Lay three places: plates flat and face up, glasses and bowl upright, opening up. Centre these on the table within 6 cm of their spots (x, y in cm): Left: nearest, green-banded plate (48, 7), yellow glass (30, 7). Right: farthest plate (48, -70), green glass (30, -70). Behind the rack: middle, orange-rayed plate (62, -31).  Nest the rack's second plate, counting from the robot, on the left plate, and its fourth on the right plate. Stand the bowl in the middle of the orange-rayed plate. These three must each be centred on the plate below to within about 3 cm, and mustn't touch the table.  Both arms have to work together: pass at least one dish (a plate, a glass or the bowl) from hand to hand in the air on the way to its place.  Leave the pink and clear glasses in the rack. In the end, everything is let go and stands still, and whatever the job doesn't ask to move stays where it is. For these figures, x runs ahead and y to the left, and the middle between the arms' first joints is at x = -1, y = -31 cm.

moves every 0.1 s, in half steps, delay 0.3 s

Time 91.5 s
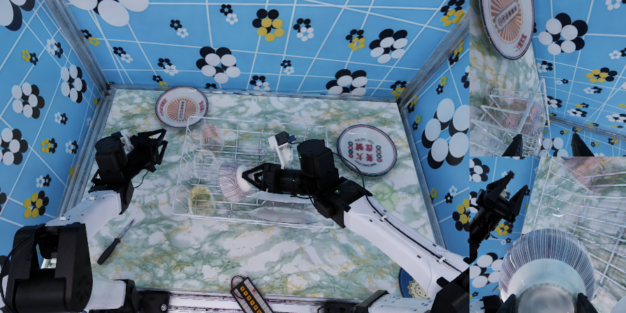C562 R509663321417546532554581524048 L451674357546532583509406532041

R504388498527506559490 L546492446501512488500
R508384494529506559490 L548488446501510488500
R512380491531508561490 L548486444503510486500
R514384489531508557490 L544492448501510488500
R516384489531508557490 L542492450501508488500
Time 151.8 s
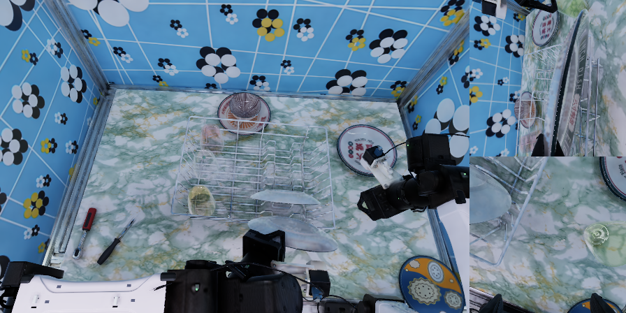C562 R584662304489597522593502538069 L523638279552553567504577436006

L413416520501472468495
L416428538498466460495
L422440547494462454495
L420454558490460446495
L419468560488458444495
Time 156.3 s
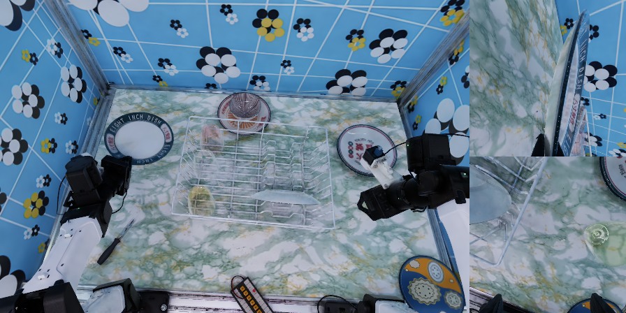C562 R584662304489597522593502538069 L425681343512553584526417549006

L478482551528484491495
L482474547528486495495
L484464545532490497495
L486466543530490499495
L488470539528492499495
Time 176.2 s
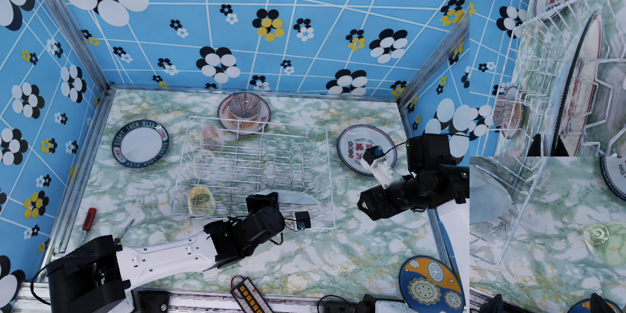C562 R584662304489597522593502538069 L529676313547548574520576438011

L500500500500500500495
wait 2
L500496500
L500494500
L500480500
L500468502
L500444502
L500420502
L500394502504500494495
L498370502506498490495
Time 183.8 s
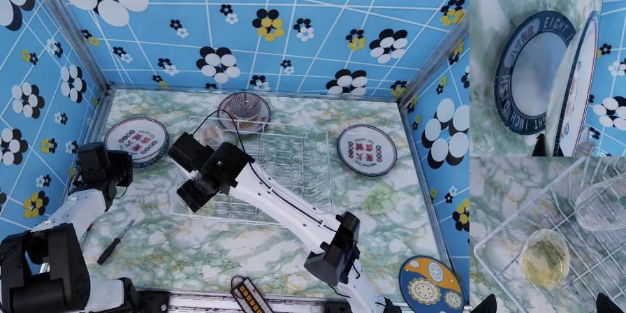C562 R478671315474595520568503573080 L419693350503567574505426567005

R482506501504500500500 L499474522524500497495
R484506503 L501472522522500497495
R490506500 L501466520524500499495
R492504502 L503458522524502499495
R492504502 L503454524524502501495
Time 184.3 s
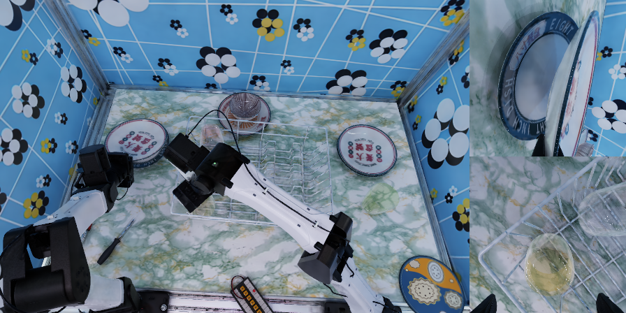C562 R475672315474594520568503574080 L419696350503566575502425566005

R492504502 L503454524524502501495
R494504502 L503454522524502501495
R492502502 L503456522522502501495
R492502502 L503456522522502501495
R492502502 L503456522522502501495
R494504502 L503456522522502501495
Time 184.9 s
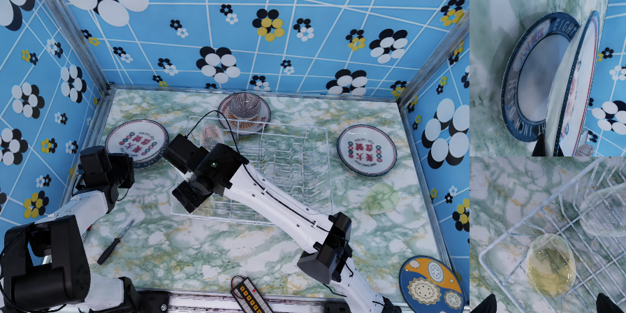C562 R475672315474594520567503574080 L419697350503566575501425566005

R494504502 L503456522522502501495
R496504500 L503456522522502501495
R496502502 L503456522522502501495
R496502502 L503458520522502501495
R496502502 L501462518518502501495
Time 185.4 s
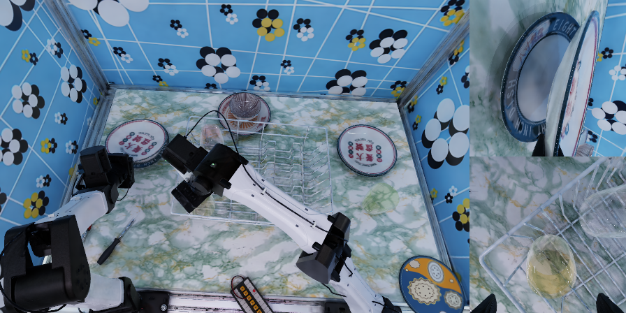C562 R475672315474594521568503574080 L419697350503566575501425566005

R496502502 L501466514516502501495
R496502502 L501468512514502501495
R496502502 L501470512512502501495
R496502502 L500470510512502501495
L500472510512502501495
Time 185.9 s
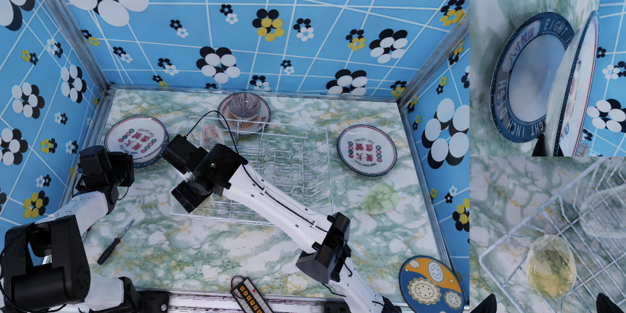C562 R475672315474594521568502574080 L419695352503563578501422563005

L500472510512502501495
L500472510512502501495
L500472510512502501495
L500472510512502501495
L498472510512500501495
L498472510512500501495
R500502500500502500500 L499478512514500501495
R500504500500506500500 L497484514514502503495
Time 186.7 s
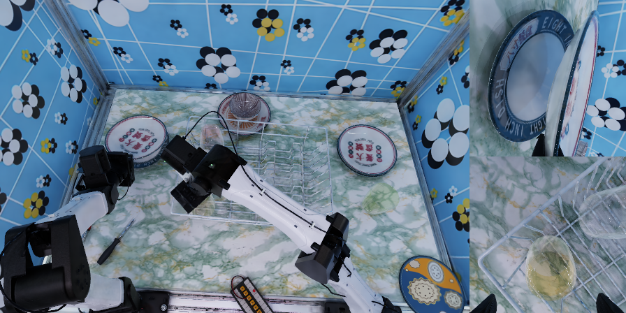C562 R474672315475594522568502573080 L419695352504563578501422563005

R500510502500512500500 L495502518518502503495
R500516502498518498500 L491518522520502503495
R500522502496526498500 L491536522522502503495
R502530504496532498500 L489540521522502503495
R504530504496534496500 L491526522522502505495
R506528504496534496500 L493512524522502505495
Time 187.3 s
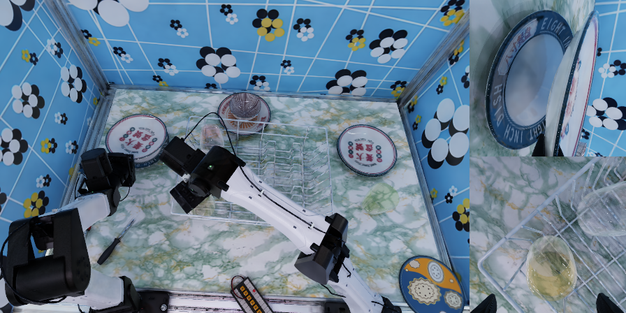C562 R474673315476594523572502569080 L419699353504559580501420559005

R506538504496528494500 L495508518516502505495
R510542502496524494500 L498514508508502504495
R510542500496516494500 L500516502
R508546500496510494500 L500518496498500502495
R504530502 L500516496
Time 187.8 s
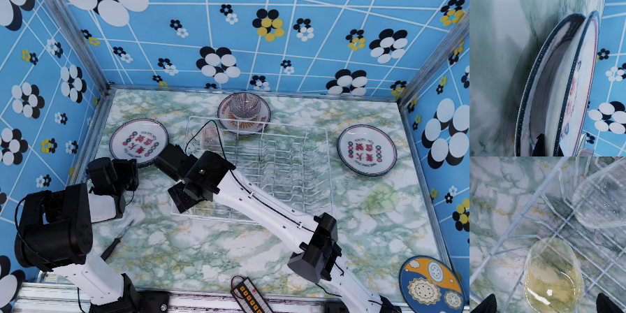C562 R473678316481595525583502556080 L418707354504556583501417556005

R500528504 L500514494492500502519
R500528504 L500512494490500502519
R502528502 L498512492488500503515
R502516502 L498514492486500503500
R500508502 L498512492482500503500
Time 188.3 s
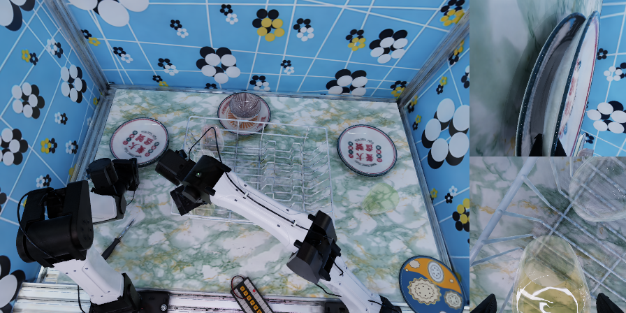C562 R475686315486596523586500551080 L418708355504554584501416554015

R500504504 L498510490476500503500
R502504502 L498508490474500503500
R506504500 L497508488474500503500
R510500496 L497512486474500503500
R512496493 L497514486478500505500
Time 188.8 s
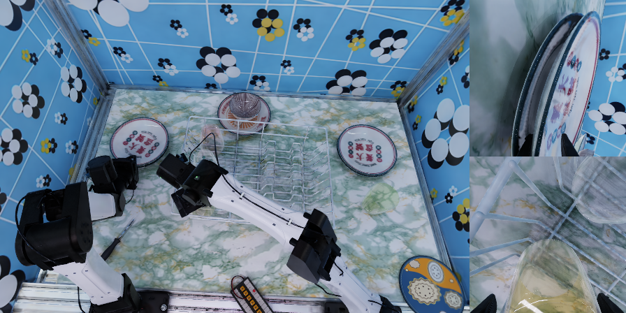C562 R474691316486596523587500550080 L418707356505557582501418557023

R516492491 L497516486480500505500
R518490489 L497518484484498505500
R518488489 L499516486486498505500
R518488489 L499514486488500505500
R518488489498496496500 L499514486488500505500
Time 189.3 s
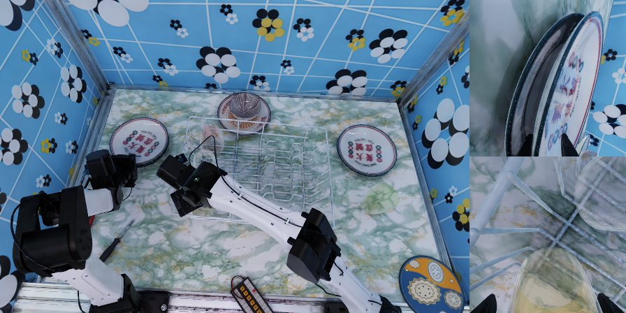C562 R473693317485596525587501549080 L417706356505562579501421562023

R518488489498496496500 L499514486488500505500
R518488489498496496500 L499514486488500505500
R518488489498496496500 L499514486488500505500
R518488489498496496500 L499514486488500505500
R518488489498496494500 L499514486488500505500
R516488491 L499512488488500503500
R512492491 L502510490490500502500
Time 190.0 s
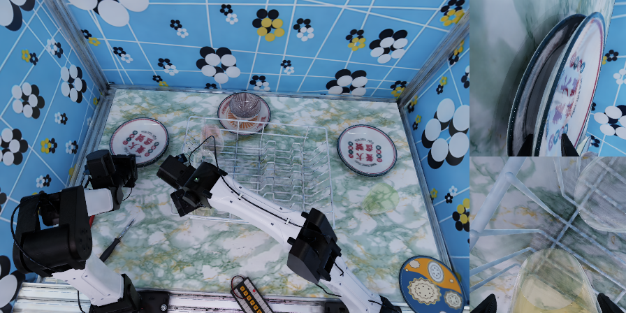C562 R473693317485596525587501549080 L417707356505562578501422562023

R510494494 L502508494494500500500
R510494494 L502506496
R510494494 L502506496
R510494494 L502506496
R510494494 L502506496
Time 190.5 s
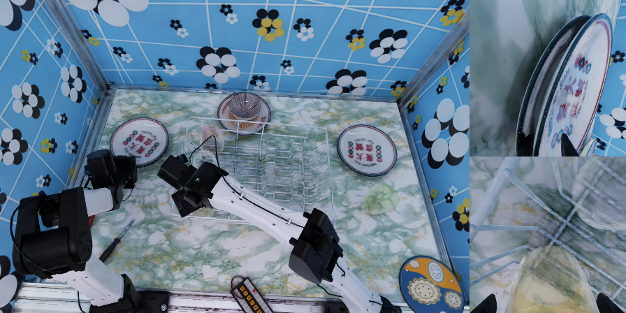C562 R474692316485596525587501550080 L417707354503565576502424565023

R510494494 L502506496
R510494494 L502506496
R510494494 L502506496
R510494494 L502504498
R508494494
R506496496
R502496498
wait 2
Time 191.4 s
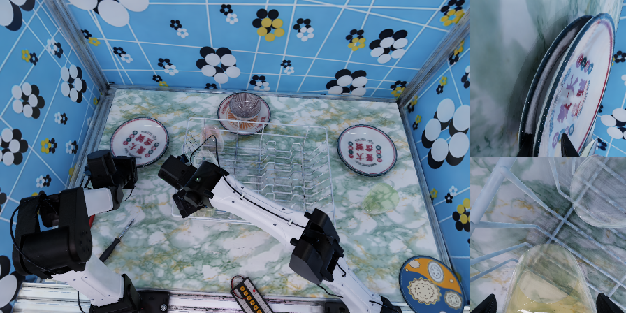C562 R475692316486596524586500550080 L417708354503565576502424565023

hold
R500498500500502502460 L500502498
R500498500500500502460 L500502496
R498498500500500502460 L500498490
R496500502500502502460 L499496482
R496496502500502502460 L499490468
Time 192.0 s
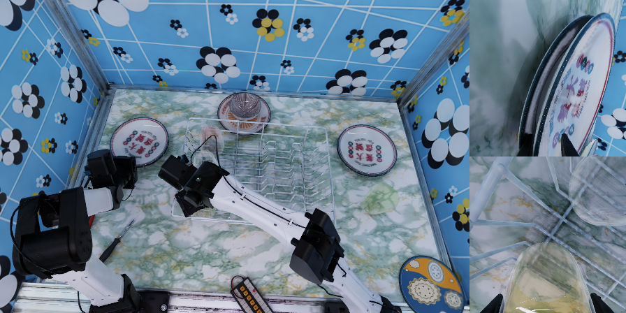C562 R475692315487596523586499551068 L417708354503566575502425566023

R496492502 L498488456
R496478502 L498486446
R494464502 L498484444
R486438507506502510490 L496474444
R480424511509502516490 L499476438494500498500
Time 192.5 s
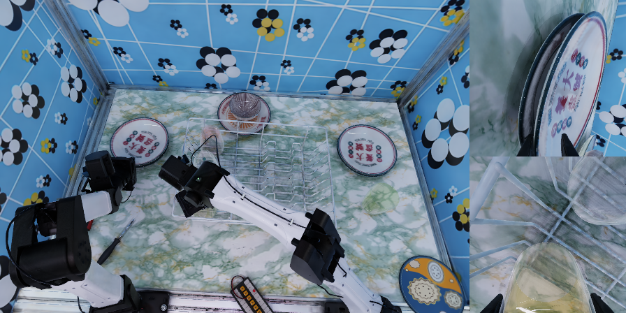C562 R476692315487596523586499551068 L418705352503565576503424565023

R484416511511500520490 L507470434492504494500
R484398511515500523490 L515468431490508492500
R489388513519496531490 L529470433492514490500
R491378514524494539490 L541476436493520486500
R499390516526486547490 L557488441497528484509
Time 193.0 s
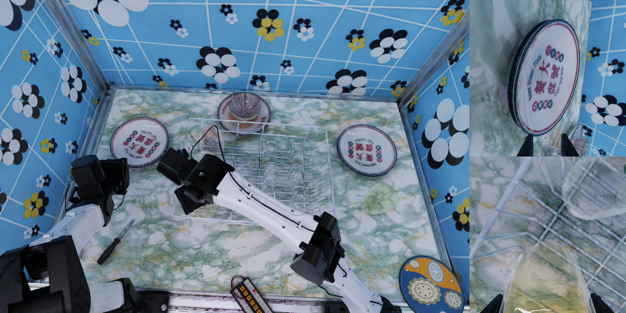C562 R477681314487596524586499551068 L417691344502560580504420560023

R501408520528482553490 L564498445501532482509
R497430522531476559490 L572506449503536482514
R493438532535474565490 L574504455507538482510
R489436532539472568490 L574496459509538482506
R483428531543472570490 L576490461511540483500
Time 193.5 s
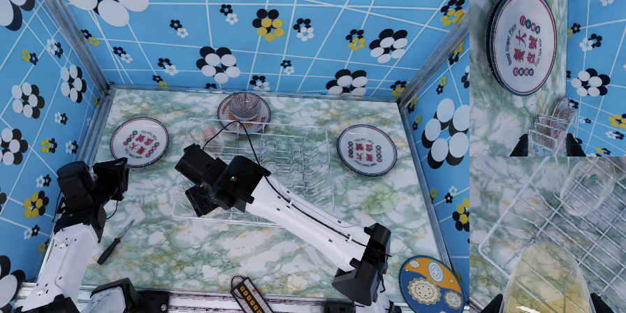C562 R483666310474592529582505557068 L423678337513554583508416553032

R481418527545472572490 L576484463513540483500
R481412527547472574490 L580484462515540483500
R487412523547470574490 L580482460515540483500
R491410520547470574490 L578478463517540483500
R497408516547470572490 L576472463517540483500
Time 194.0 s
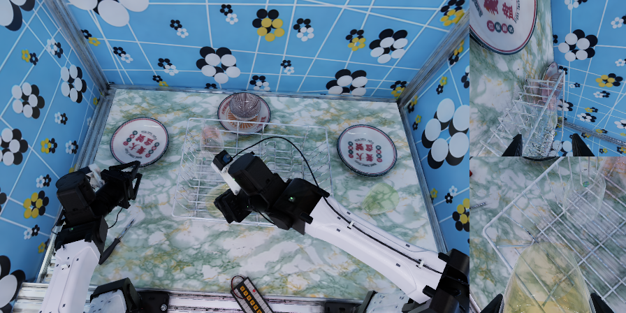C562 R496664308447578534569517570068 L437672330537542583511410541042

R498404510549468572490 L576472463517540481500
R504400504551466572490 L574472461515540481500
R512398497553466572490 L574470459515540481500
R518394493555466570490 L572468459515540483500
R523390487557464568490 L570468457515538483500
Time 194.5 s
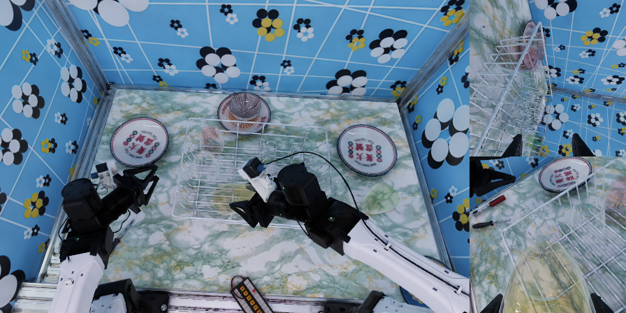C562 R504663307423553535553524581068 L452664324559528576513404526042

R527386481559464567490 L566468457515538485500
R535386472561464565490 L564468457515538485500
R537392466559466559490 L562468459515538485500
R538394462556468554490 L562470459515538485500
R530406463550472544490 L562470459515538487500
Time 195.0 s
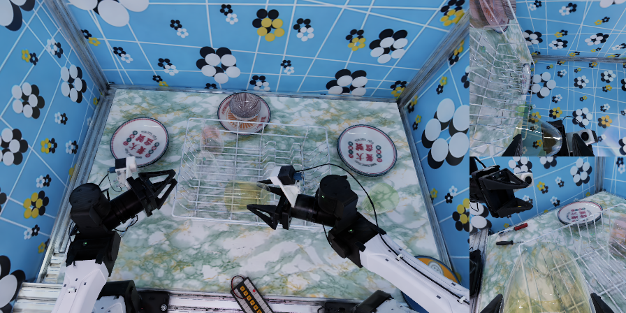C562 R512658306407521531535522591068 L466655317577514562510401510042

R525426467541476532490 L560470459515538487500
R513444473533482523490 L558474461513534487500
R507456482525488517490 L553474466512530489500
R503470488519492511490 L543478472510524492500
R504478494512496509490 L535482478510518492500
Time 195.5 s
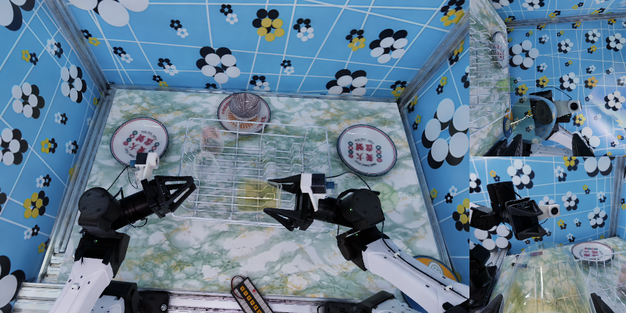C562 R519648302402493519519510598068 L479646309591501541503400495042

R504484498510498508490 L529484485508514494500
R504486500508498508490 L526486489506510494500
R504488500508498506490 L520488495504506496500
R504488500508498506490 L516488499504504496500
R504488502508498506490 L510492506
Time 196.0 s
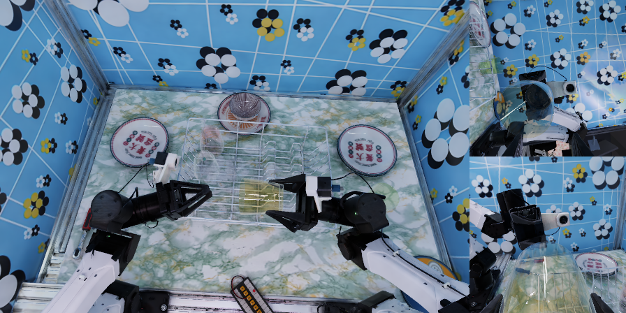C562 R519645300402488515515505599068 L487643304596495527498401489042

R504488502508500506490 L510494508
R504488502508500506490 L512496507500500496500
R504488502508500506490 L514494505
R504488504508500506490 L510496508
R504488504508500506490 L504496510
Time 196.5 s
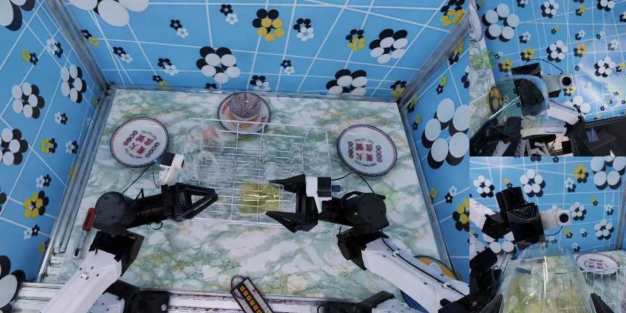C562 R519645300402488514514505599068 L491640301597493521496401486042

R504488502508500506490 L501496512
R504488504508500506490 L501498512
R504488504508500506490 L501498512
R504488502508500506490 L500500510
R504488502508500506490 L500500510
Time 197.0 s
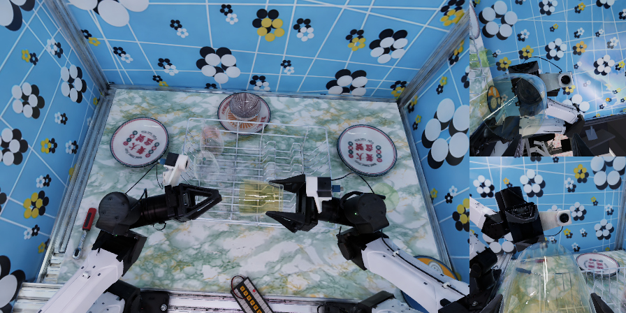C562 R519645300402488514514505599068 L493640300598492520495401486042

R504488504508500506490 L500500510
R504488504508500506490 L500500510
R504488504508500506490 L500500510
R504488504508500506490 L500500510
R504488502508500506490 L500500510
R504486502508500506490 L500498506
R504484498510500506490 L500498504
R504484498510500506490
R502486498508500506490
